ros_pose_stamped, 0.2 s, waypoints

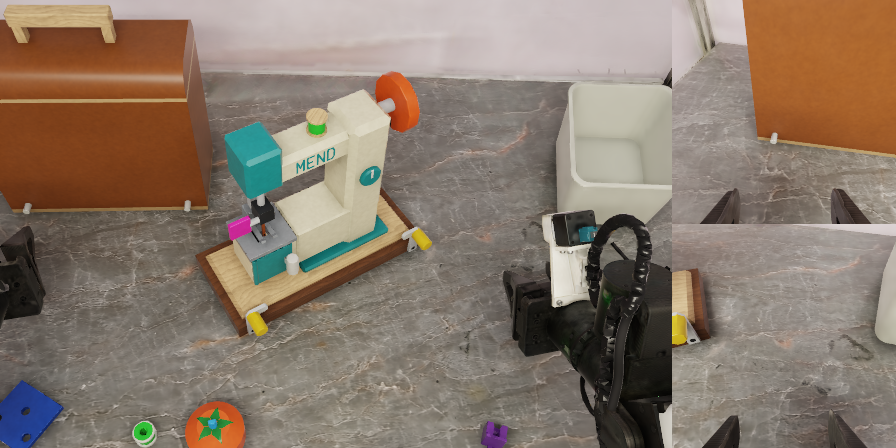R 344 -248 74, 87 17 -47, 20 -98 1, 49. L 365 327 103, 94 14 -31, 16 -99 4, 50. Camera -29 0 681, 59 -4 -81, -2 -100 4
right_pose: {position: {x: 0.3437, y: -0.2477, z: 0.0744}, orientation: {x: -0.851, y: -0.090, z: -0.515, w: 0.047}}
right_gripper: {position: 0.0491}
left_pose: {position: {x: 0.3653, y: 0.3271, z: 0.1025}, orientation: {x: -0.806, y: -0.078, z: -0.586, w: 0.033}}
left_gripper: {position: 0.0496}

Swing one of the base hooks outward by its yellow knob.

right_pose: {position: {x: 0.3239, y: -0.2075, z: 0.0785}, orientation: {x: -0.843, y: -0.147, z: -0.511, w: 0.085}}
right_gripper: {position: 0.0308}
left_pose: {position: {x: 0.3619, y: 0.2986, z: 0.1232}, orientation: {x: -0.783, y: -0.008, z: -0.621, w: -0.027}}
left_gripper: {position: 0.0315}
